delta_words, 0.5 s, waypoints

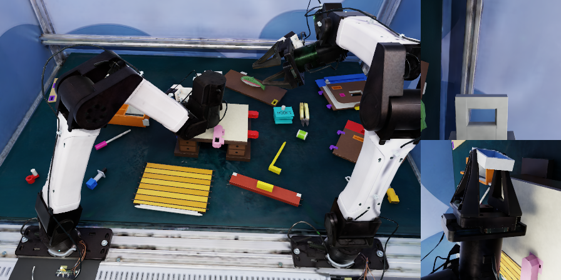R 133 469 657, -84 51 18, 51 86 -3, 53. L -2 543 734, 3 12 99, -12 -98 12, 34. Camera 686, 0 74 68, 100 0 0

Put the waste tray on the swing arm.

R left 12 up 8 away 6 tipaway 2 ccw 3 tipleft 5 open 1 L right 24 up 46 near 40 tipaway 9 cw 2 tipright 13 close 34
